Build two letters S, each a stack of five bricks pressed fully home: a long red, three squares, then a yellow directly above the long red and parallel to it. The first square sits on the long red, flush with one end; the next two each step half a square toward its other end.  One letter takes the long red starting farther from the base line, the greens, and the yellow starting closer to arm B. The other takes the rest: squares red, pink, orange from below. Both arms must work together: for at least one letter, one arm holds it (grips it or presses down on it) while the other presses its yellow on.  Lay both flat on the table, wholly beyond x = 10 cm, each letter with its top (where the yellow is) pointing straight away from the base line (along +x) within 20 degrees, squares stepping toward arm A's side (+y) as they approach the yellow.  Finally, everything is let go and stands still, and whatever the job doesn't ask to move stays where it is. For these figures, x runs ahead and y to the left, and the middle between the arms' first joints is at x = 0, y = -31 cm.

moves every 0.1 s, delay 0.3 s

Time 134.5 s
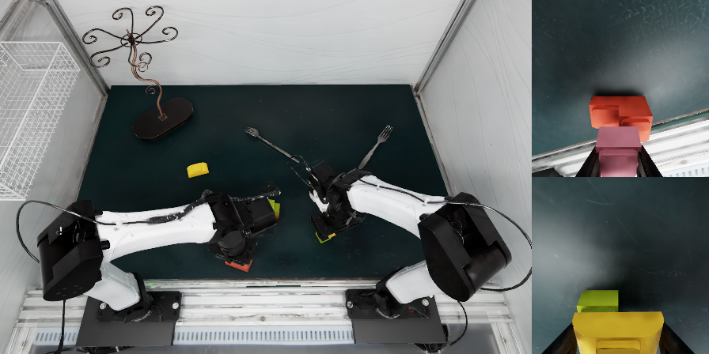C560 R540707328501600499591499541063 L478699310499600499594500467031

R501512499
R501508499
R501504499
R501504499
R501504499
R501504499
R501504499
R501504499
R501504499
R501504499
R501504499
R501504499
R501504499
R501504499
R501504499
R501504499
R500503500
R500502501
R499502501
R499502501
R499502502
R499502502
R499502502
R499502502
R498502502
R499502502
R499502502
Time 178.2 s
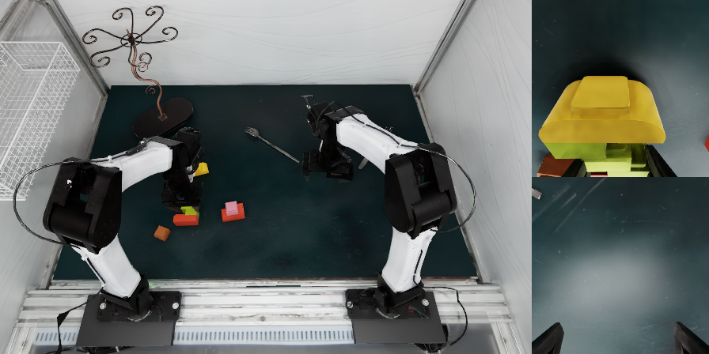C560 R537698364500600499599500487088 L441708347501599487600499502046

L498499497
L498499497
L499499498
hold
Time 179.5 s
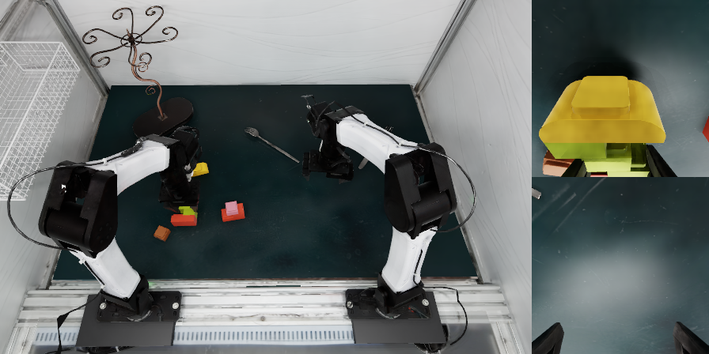C560 R537698364500600499599500487088 L441703346501599486600499502046

L520454491512501502500
L531472490520501503500
L540489494528501503500
L542497503534499502500
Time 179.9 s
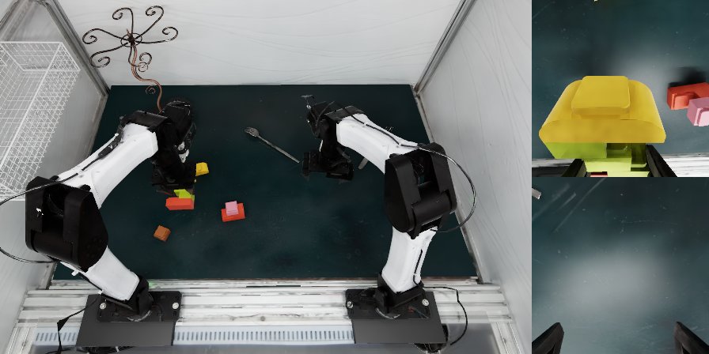C560 R538698364500600499599500487088 L444681348503600496600497500046

L544500514538496500500
L547498522542495498500
L549494525545494496500
L550490526546494495500
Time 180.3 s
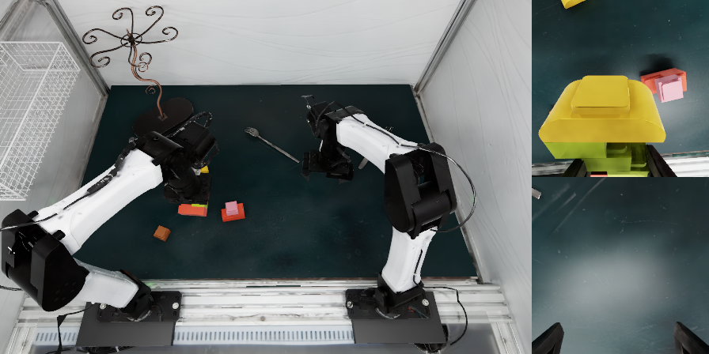C560 R538698364500600499599500487088 L458680340501597524599502490046

L551486526547494493500
L552483526548494491500
L552482524548494490500
L552483521548495490500
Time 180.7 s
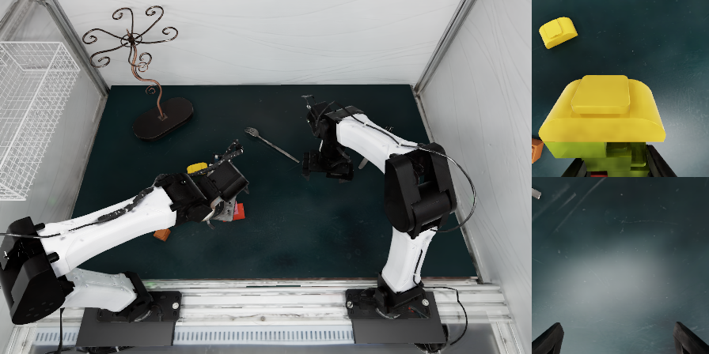C560 R538698364500600499599500487088 L471682340503585553599506486046

L552481519548495489500
L552478516548496487500
L547487514544496487500
L541497511539496486500
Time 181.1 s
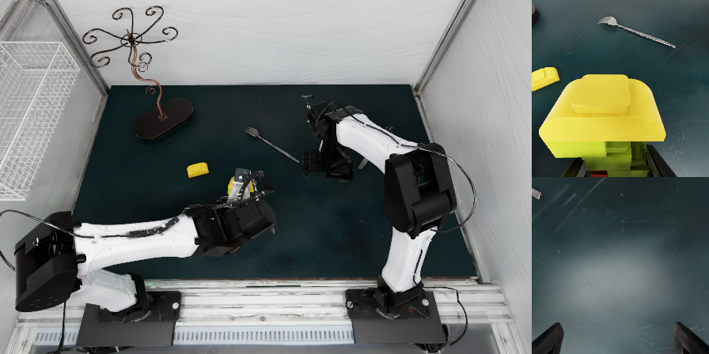C560 R538698364500600499599500487088 L488683342509553584598508484046

L529511508530495487500
L519523505522495488500
L511527502516496488500
L505525501511496488500
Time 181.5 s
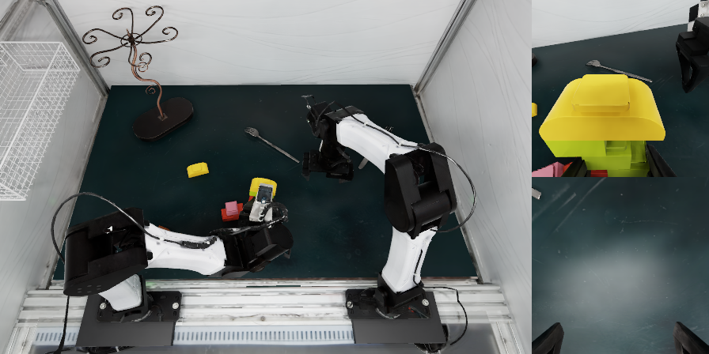C560 R538698364500600499599500487088 L499689345512527596598510485046

L503510501508497487500
L503505501506497488500
L501500500505497490500
L500500500504497493500
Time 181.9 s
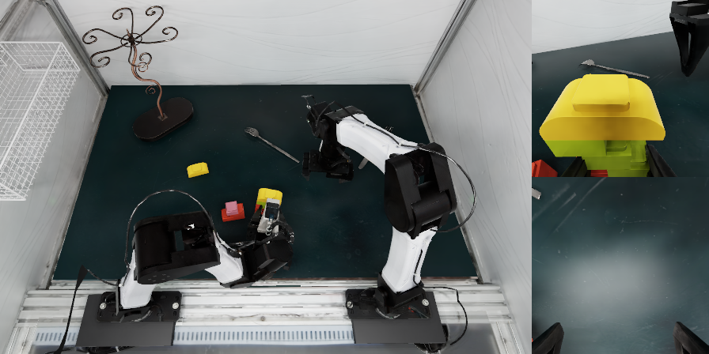C560 R538698364500600499599500487088 L500700345512520597599510486046

L500498499503497494500
L500498499503498495500
L500499499503498496500
R492491497500500500492 L500503499503498496500
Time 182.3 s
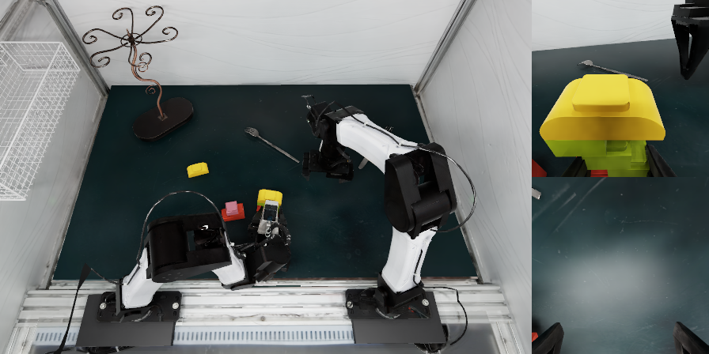C560 R538698364500600499599500487088 L500700346512517598599505487046

R484483493500500500492 L500507499502498497500
R469467488500500500475 L501508499501499497500
R456452485502500501480 L502506500501499497500
R444452480502500501462 L503504500501500496500
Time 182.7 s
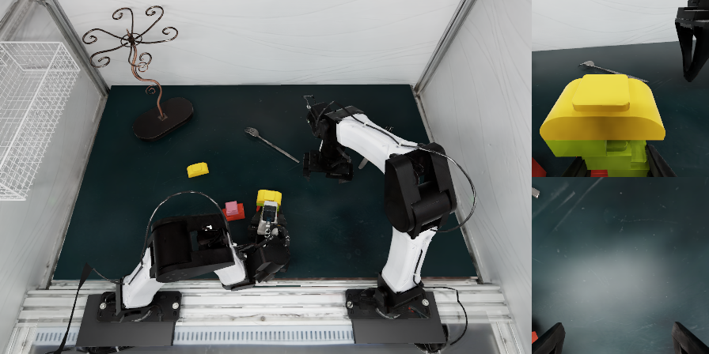C560 R536696362501600497599499488076 L500702346511516598599505488046

R441460473501502500472 L503504500501500496500
R442475468499503499460 L502502500501500496500
R443488468498505498474 L502502500501500497500
R453500473498506498477 L502502500
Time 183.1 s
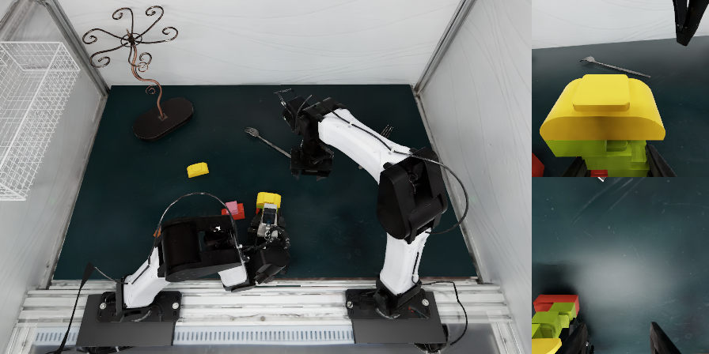C560 R516683357499600501600501493029 L500704346511516598599504489046

R461505479499506499491 L502501500
R474507486500506499500 L503501500
R481506492501505500500 L503501500
R488501498502505501500 L502501500
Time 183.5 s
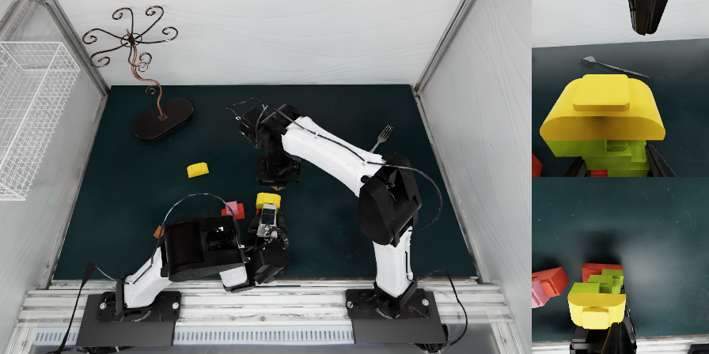C560 R501684348501600498600499494000 L500704346511515598599503489046

R492498503502504502500 L501501499
R494496504503503502500
R494496504502502502500
R494496504502501502500
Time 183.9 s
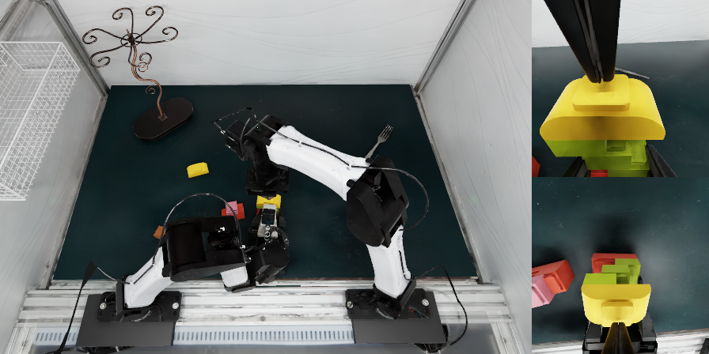C560 R498686345503600497599497490000 L500704346510514598599502489046

R494496504502501502500
R495496503502500502500
R496497502
R497498501
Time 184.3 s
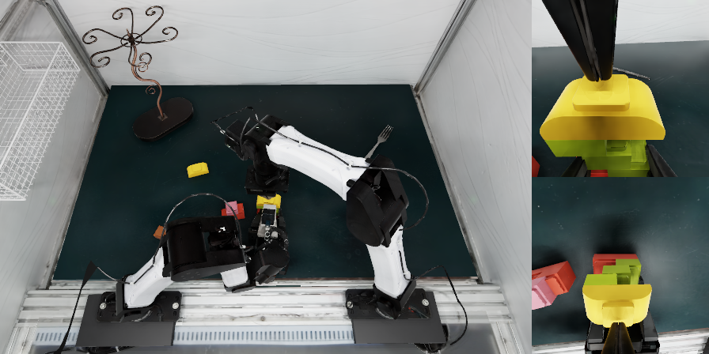C560 R497686345503600497599497488000 L500704346510514598599502489046

R498498501
hold
hold
hold
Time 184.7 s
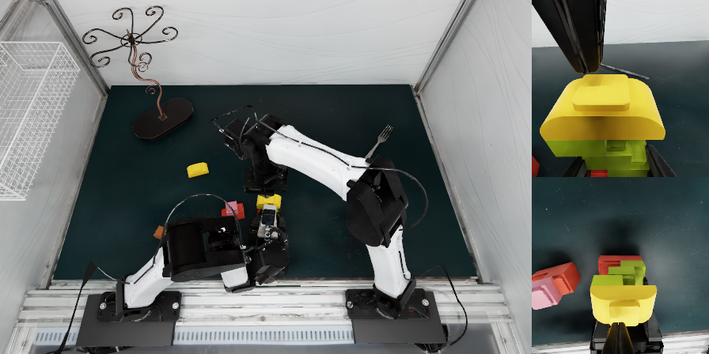C560 R496685346501600499599499489000 L500704345511514598599502489046

hold
R503504499
R505507499
R505509498
R506509498
R504506499
R504504500
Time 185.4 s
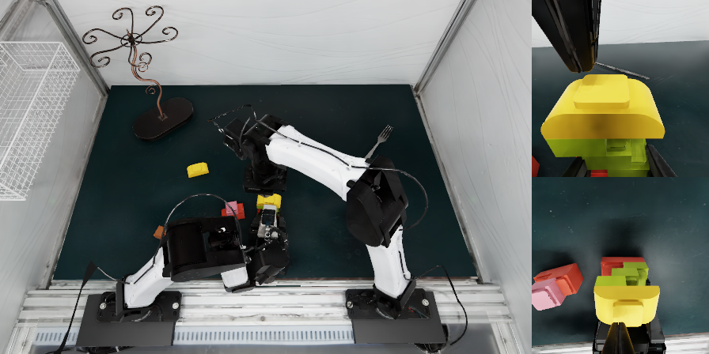C560 R496687346501600498599499489000 L500704345511514598599502489046

R504505499
R505505499
R505507499
R505510498
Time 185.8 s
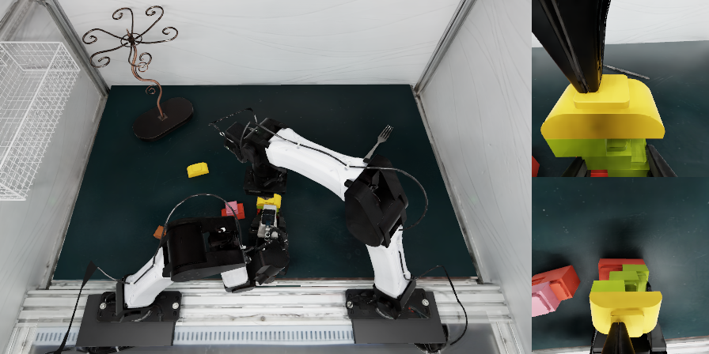C560 R496689346501600499599499489000 L500704345511514598599502489046

R506512498
R506515498
R506516497
R506516497
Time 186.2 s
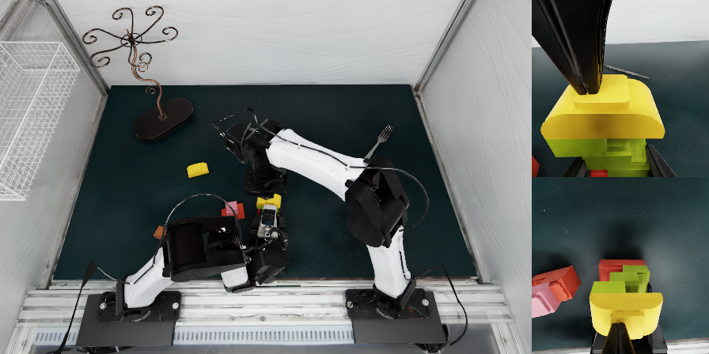C560 R496689346500600500599500488000 L500704345511514598599501489046

R506516497
R507516497498500497500
R507511497498500497500
R507506497498500497500
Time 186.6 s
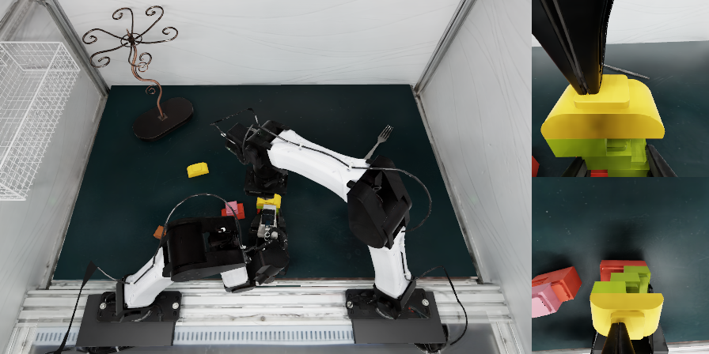C560 R496689346499600500599501488000 L500704345511514598599501489046

R507499497498500497500
R506492498498500497500
R505492498
R505494499
R506498498
R506501497
R505501498
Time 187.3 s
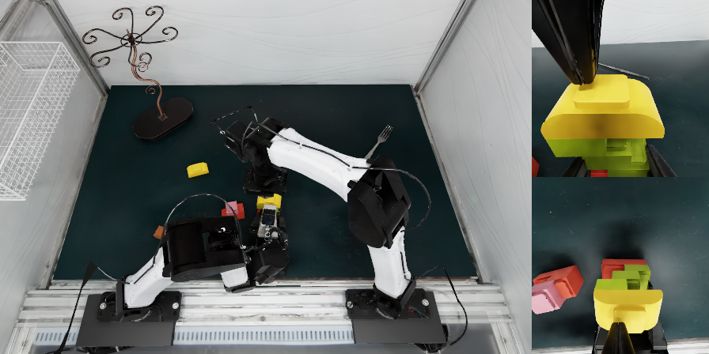C560 R496687346499600500599501489000 L500704345511514598599502489046

R505500499
R504500499
R503501500
R502501500
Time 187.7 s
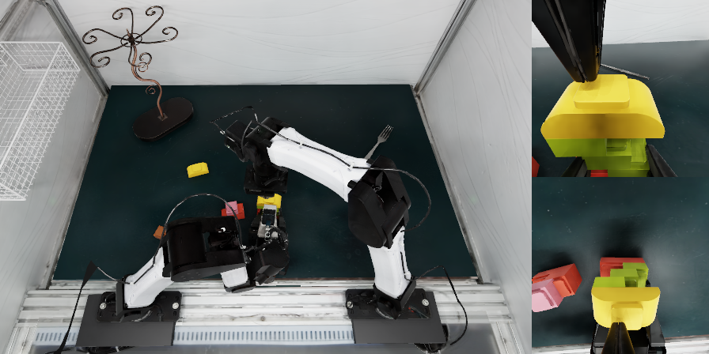C560 R497687346501600499599499489000 L500704345511514598599502489046

hold
hold
R512503506500500500514
R523506512500500500513
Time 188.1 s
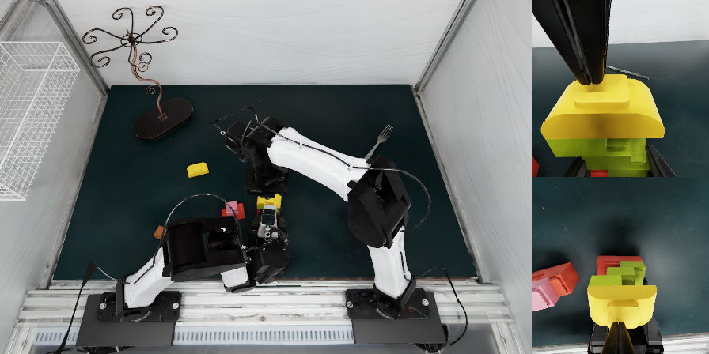C560 R497687345501600499599499489001 L500704345511514598599502489046

R546513522500500500536
R562514530501500502526
R570513536504499503540 L500501500
R573518542505499502528
R557512536506496503532 L500500501
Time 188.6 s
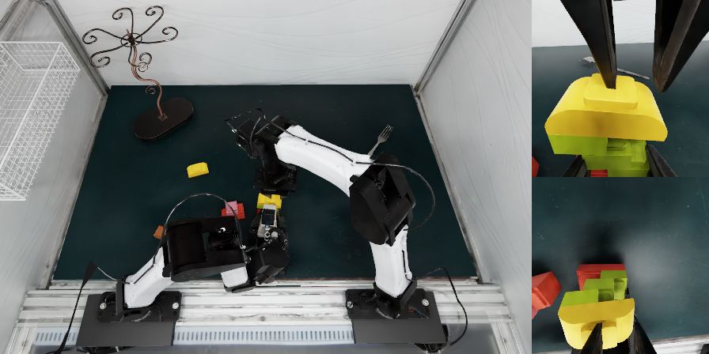C560 R512692350503600494599496486043 L500704346511514598599501489046

R544505531507493504518
R530499524507493504518 L500489501
R522497517506493504509 L499478501
R511495510505494504505 L499454501
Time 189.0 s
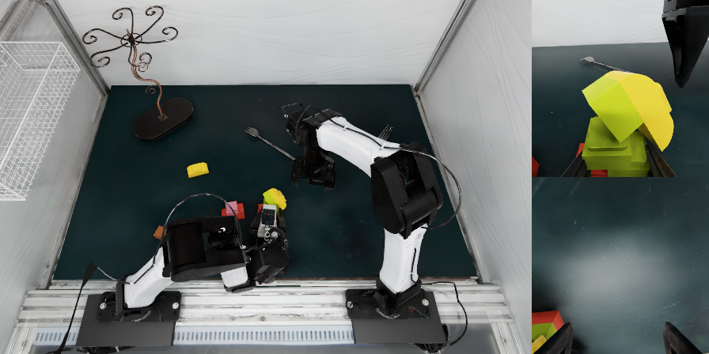C560 R534699361504600494598495482082 L500704346511514598599501489046

R504494505504496503500 L499431502
R500492502504497503500 L499417503501498495500
R498492501504498503500 L497418503500497496500
R498492501504499503500 L485445504490496499500
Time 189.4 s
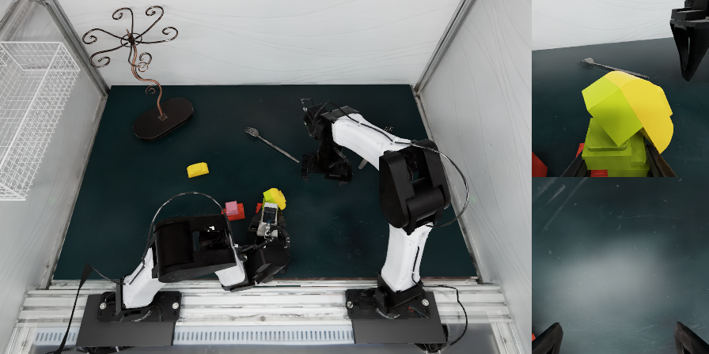C560 R538700364503600495599496486089 L500697345512517598599506487046

R498492501503499503500 L475467506482496501500
R498492501503499502500 L461488506472495502500
R498495501 L451502508466494503500
R499498500 L448509506462494503500
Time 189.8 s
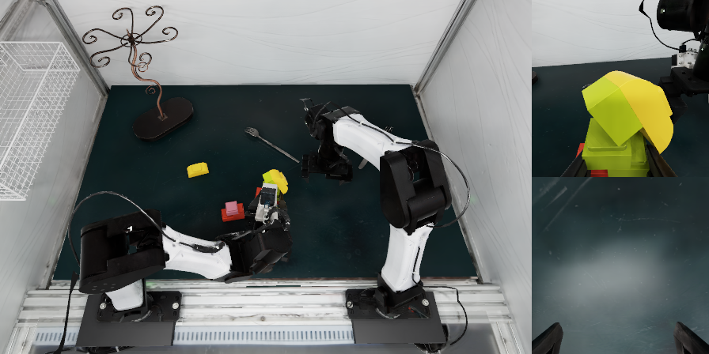C560 R538699364502600497599497488089 L499675345513522597599502486046

L448510502461495502500
L450507499461496500500
L453504498461496499500
L455501498461497498500
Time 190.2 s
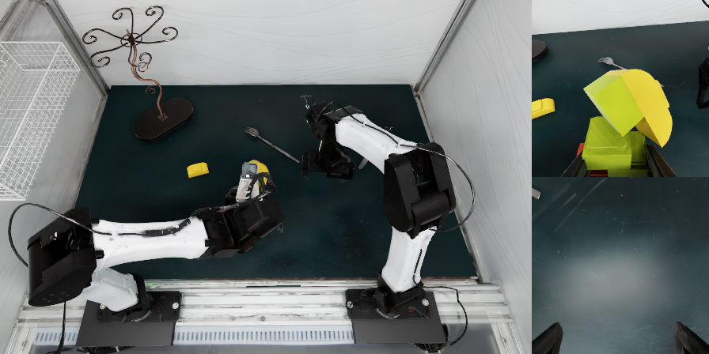C560 R538698364501600499599499488089 L484677349505555583599504491046

L458499498462498497500
L459498496462499497500
L461500496462500498500
L462502496462501498500
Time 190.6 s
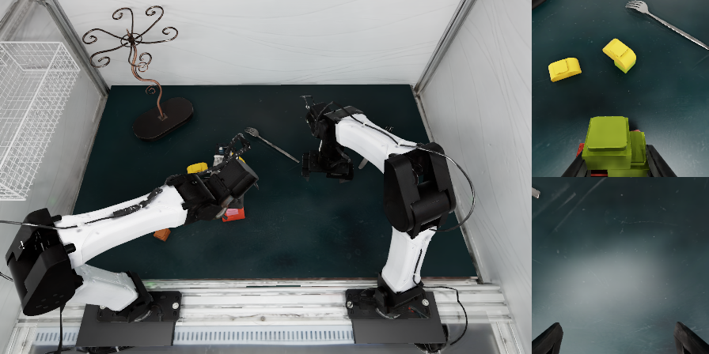C560 R538698364501600499599499488089 L467679351499584554600503498046

L461502495462502497500
L463503494465502497500
L465505494468503496500
L477521494477504497500
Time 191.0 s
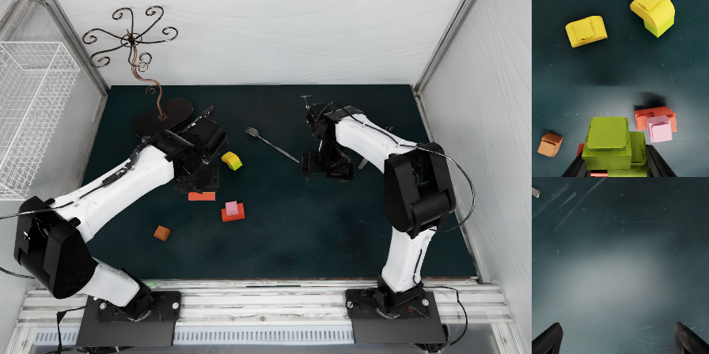C560 R538698364501600499599499488089 L453681352498599516600502503046

L485537495485504498500
L494543497494503498500
L499546502
L501535510504501498500
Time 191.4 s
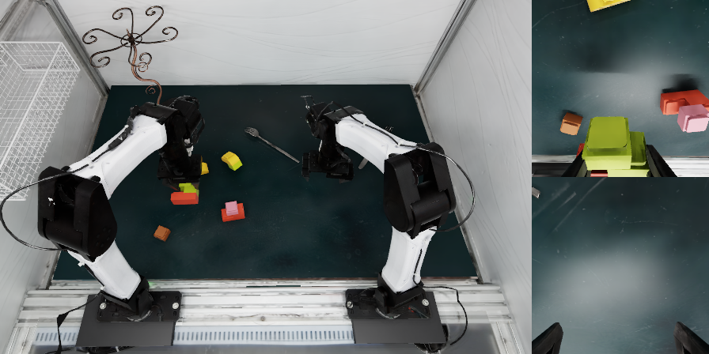C560 R538698364501600499599499488089 L443690350500599484600501502046

L501526516507500498500
L501513517507500499500
L500506515507500499500
L499502513505500500500
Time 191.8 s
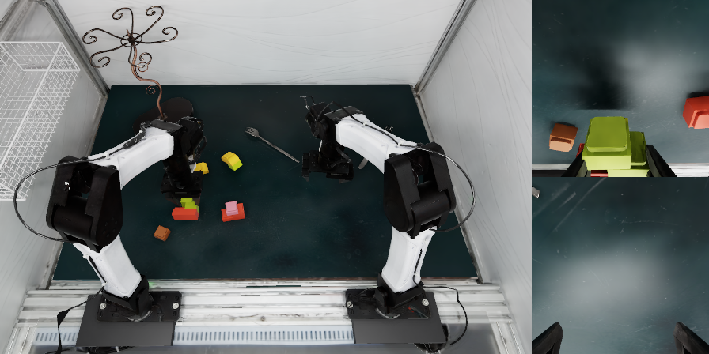C560 R538698364501600499599499488089 L444701348500598481600500500046

L498501510504499500500
L498500509504499500500
L498500508504499500500
L497500507503499500500
